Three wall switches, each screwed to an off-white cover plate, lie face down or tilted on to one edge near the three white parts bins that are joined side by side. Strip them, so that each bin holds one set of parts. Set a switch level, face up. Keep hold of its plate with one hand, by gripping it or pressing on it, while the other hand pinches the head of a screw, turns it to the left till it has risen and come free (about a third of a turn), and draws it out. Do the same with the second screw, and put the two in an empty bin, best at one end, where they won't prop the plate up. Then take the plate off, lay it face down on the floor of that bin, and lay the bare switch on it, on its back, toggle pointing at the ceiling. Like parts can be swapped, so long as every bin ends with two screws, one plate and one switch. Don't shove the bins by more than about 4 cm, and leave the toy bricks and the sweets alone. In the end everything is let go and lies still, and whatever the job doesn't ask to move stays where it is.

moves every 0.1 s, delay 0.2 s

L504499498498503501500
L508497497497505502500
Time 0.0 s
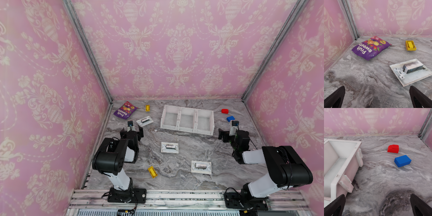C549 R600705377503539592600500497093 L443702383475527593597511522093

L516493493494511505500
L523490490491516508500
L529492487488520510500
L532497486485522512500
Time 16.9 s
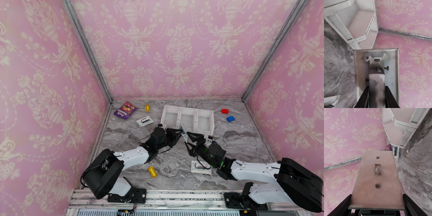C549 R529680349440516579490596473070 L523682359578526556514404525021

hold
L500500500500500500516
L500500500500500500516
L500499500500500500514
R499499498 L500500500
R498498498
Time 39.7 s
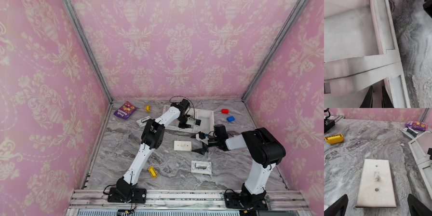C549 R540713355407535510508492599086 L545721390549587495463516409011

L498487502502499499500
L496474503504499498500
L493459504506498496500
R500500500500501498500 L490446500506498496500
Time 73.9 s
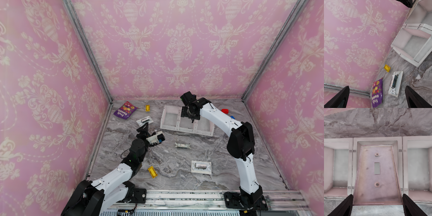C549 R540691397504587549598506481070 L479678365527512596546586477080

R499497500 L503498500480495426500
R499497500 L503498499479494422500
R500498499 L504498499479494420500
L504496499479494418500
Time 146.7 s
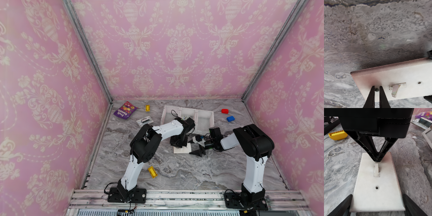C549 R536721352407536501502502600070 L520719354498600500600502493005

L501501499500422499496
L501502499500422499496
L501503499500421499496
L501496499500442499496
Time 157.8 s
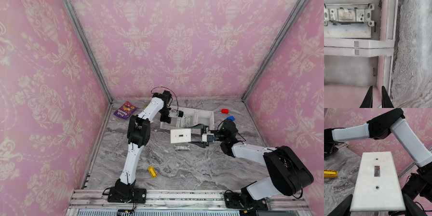C549 R528664343400498502503434575070 L508701392532595500486505401011

R490442497524500514490 L491446456486485481500
R490444496523500514490 L494447456486485480500
R492455498517501512490 L495449458487485480540
R494464501512502510490 L497449462488486481540
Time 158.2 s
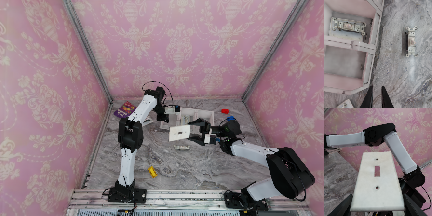C549 R525648339401486495508418556070 L505687380546588494500493400011

R496476504506503507490 L498457469490489484540
R497484507521507506490 L498459470490489484540
R498489508536511507490 L497460468490489484534
R498491508541513507490 L496463470491490486514
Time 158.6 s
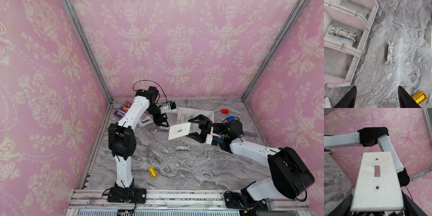C549 R524641338402481491513411543070 L504675371560580492511481402079

R498493509549515507490 L496458469492490485500
R497494509555516508490 L497457468491489484500
R497494509551515507490 L496462470491490485500
R498494509554516508490 L496460470491490485500
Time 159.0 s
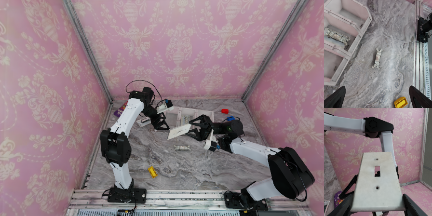C549 R524640337402481490519402505070 L503666363569572491517471406092

R497494509557517508490 L496459469491490484500
R497494509552516507490 L496464471491490486500
R497495510536513506490 L496462469491490485500
R497495510520509505490 L496460468490490484500
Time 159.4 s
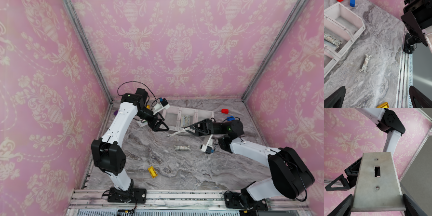C549 R524641337402481490522418447070 L501655354579560493524459412092

R497495510509507504490 L496464471491490485500
R498495510504506503490 L497466473492491486500
R498495510502505503490 L497470477493492488500
R497495510500505503490 L498473482495493489500
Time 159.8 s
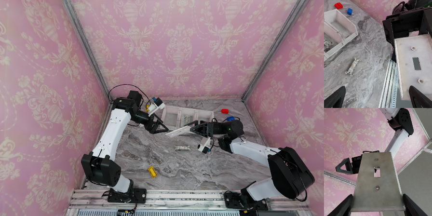C549 R524640337402481490521428433070 L500647346586551496526448419092

R497495510499505503490 L498477486496494490500
R498496509499504502490 L498480488498495491500
R499499507498503501490 L498484492500497493500
R499501505 L498485493501497494500
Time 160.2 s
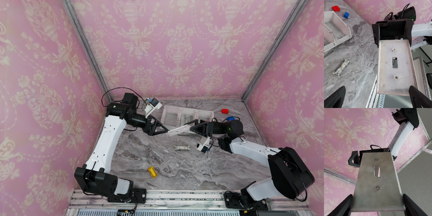C549 R523639338403479492521431431070 L499640340590543498527439425092

R499503503 L498486494501498494500
R499503502 L498486493502497494500
L498486492502497494500
L498486492503497495500
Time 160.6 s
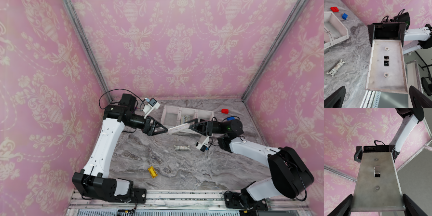C549 R523639340403478495520430432070 L499638338592539499527435429092

L498488495504498496500
L498491497504499496500
L498493499504500497500
L499494499504500497500
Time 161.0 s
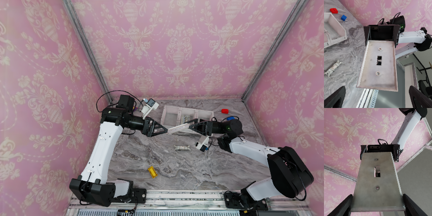C549 R523639340403478495519429432070 L498635336593537501527433431092

L499494499505500498500
L499494499505500498500
L499495499504500498500
L499496499504500499500
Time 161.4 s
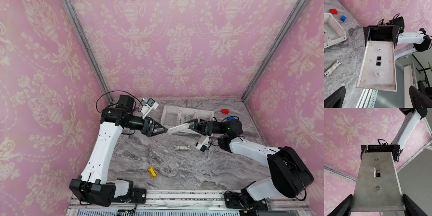C549 R523639340403478495519429432070 L498635336593536501527433431092

L500498500
hold
hold
hold
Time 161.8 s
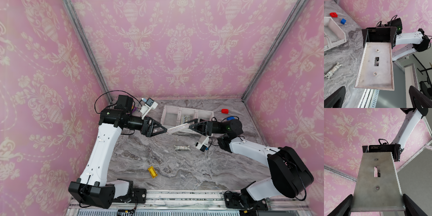C549 R523639340403478495519429432070 L498634336594535502526435429092

hold
hold
L501503499
L502504498499501500500
L505508497499503500500
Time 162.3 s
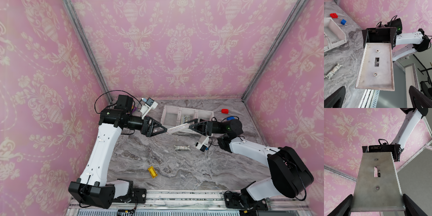C549 R523639340403478495519429432070 L498634336594535502526435428092

L507509496499504500500
L508508496499504500500
L507506496500504500500
L506505497500503500500
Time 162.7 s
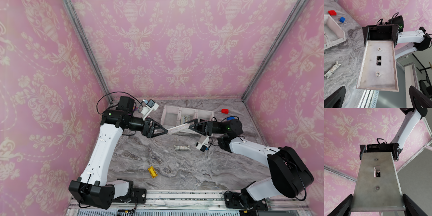C549 R523639340403478494520429432070 L499637336594535499524434429092

L506506497500503500500
L506506497500503500500
L506505497500503500500
L506504497500503500500
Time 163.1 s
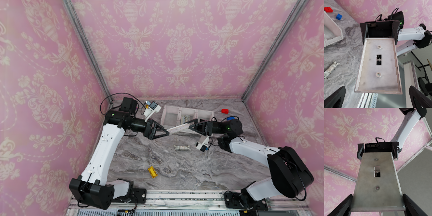C549 R523639340403478494520429432070 L501639335593535497522434429092

L504503498
L503501499
hold
hold
